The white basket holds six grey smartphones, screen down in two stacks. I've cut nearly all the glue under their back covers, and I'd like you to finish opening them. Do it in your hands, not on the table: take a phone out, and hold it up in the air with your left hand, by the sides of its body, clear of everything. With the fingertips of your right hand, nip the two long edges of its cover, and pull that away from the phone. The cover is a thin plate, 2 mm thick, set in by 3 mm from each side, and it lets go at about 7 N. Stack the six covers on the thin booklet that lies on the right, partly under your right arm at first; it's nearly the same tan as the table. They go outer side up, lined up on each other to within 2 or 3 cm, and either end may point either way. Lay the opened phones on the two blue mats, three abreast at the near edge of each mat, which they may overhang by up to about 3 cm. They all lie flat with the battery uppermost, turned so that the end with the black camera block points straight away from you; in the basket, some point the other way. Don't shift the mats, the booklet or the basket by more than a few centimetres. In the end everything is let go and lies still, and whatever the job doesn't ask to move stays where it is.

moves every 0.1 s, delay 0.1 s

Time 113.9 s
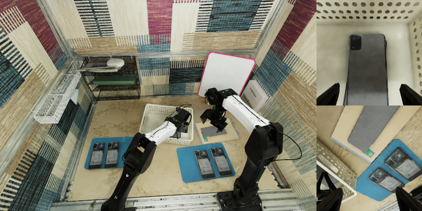C549 R572682361500600499571499429085 L526707382509583556599500485091

L498501503
L499498502
L500497501
L500497501
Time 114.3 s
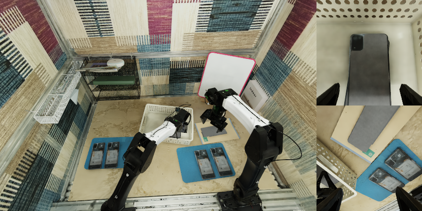C549 R572682361500600499571499429085 L525708382508583555599500485091

L500498501
hold
hold
hold
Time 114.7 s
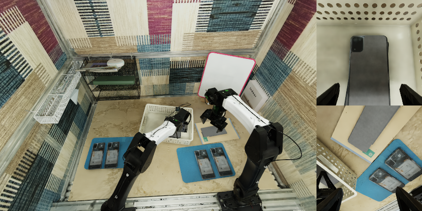C549 R572682361500600499571499429085 L525708383508582556599500485091

L499505499
L499509499
L499513499
L499516499
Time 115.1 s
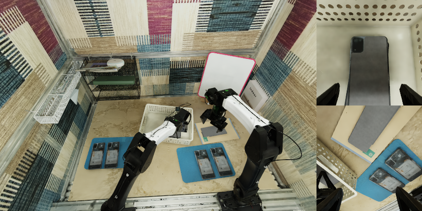C549 R572682361500600499571499429085 L526707383508582557599500485091

L498520497
L497520497
L497519497
L497517497
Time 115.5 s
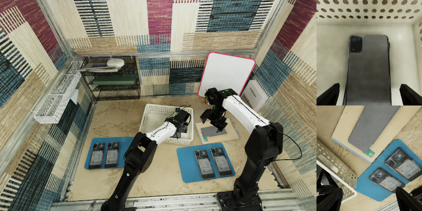C549 R572682361500600499571499429085 L526710383508582557599500486091

L497516497
L497514497
L497511497
L497510497
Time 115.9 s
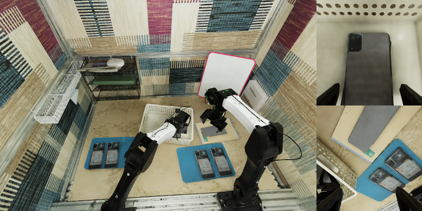C549 R572682361500600499571500429085 L526712383508582557599500485091

L497509497
L497510497
L497508497
L498506498
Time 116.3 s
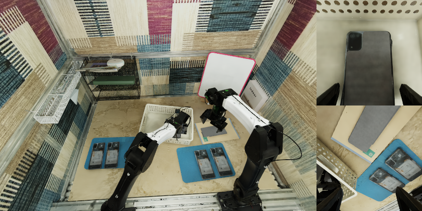C549 R572682361500600499571500429085 L525714383508582557599501485091

L499503499
hold
hold
hold
L500500500500499500468
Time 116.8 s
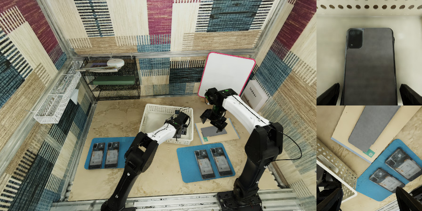C549 R572682361500600499571500429085 L525715383508582556599501485091

L500500500500499500468
L500500500500499500483
L500500500499499499484
L500500500499499500484
L500490500
L500480500
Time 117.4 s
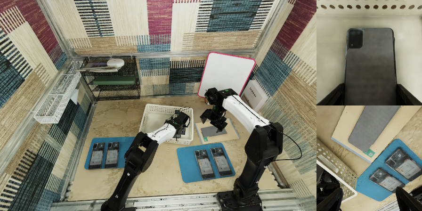C549 R572682361500600499571500429085 L525715383507582556599501486076

L500463501
L500446502
L502426504503500498490
L502413504504500497490
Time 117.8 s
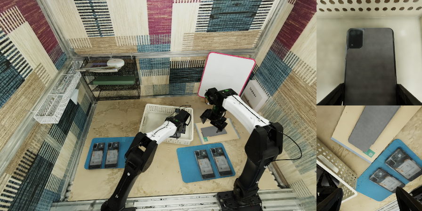C549 R572682361500600499571500429085 L524709382505585553599503485076

L496419490506502498490
L491429476509503499490
L485448462510505501490
L487457461514506501490
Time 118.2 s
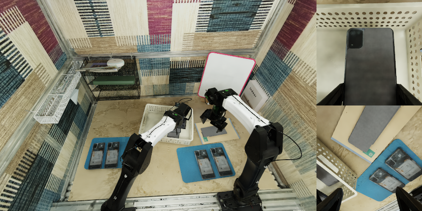C549 R572682361500600499571500429085 L521696379504584553599505485076

L495460463519508499490
L498460465522509498490
R480491493502494504500 L498460467525510497490
R459483485503489509500 L497459469528511497490
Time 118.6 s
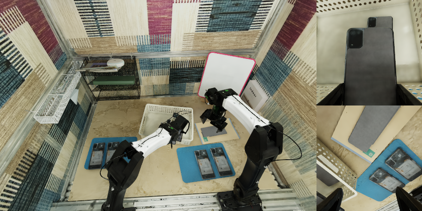C549 R572682361500600499571500429085 L515696361503582557596513477076

R442474479505485514500 L497461472530511497490
R435469476506483516500 L498464474530511498490
R437468477506484517505 L500466476530511498490
R437469478505485517505 L500466477530511497490
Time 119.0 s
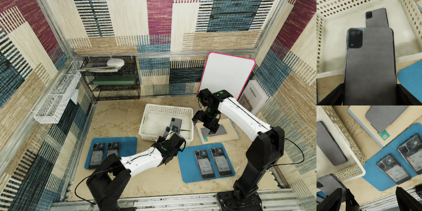C549 R555675355488599502581511442086 L510697346507572569591523467076

R436472478504485517500 L501466482528510496490
R434473478504485518500 L503464487526508495490
R439487481504488515500 L506462493524506493490
R443500484503492512500 L506462494522505493490
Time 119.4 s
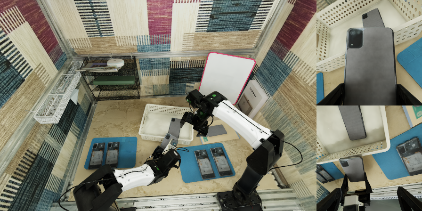C549 R535668347473596502587525458090 L506699336513560579585534460076

R451516489502496508500 L507463499517503492490
R456530493501499505500 L507464504514501491490
R467534498 L508465507511499491490
R474533503 L507469506510499491490
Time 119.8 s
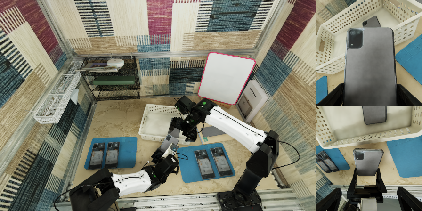C549 R521671342466594502587533464090 L506697334517553583583538459076

R481531507 L506471505508499492490
R484530507 L507472504508500492490
R488523506 L506476503507500493490
R492517504 L505483502505500495490
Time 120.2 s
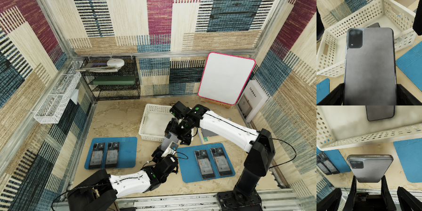C549 R516678342464593503586534463090 L507692335518548586585536462076

R494512504 L503493501502500498490
R497511502
R498511501
R498511501
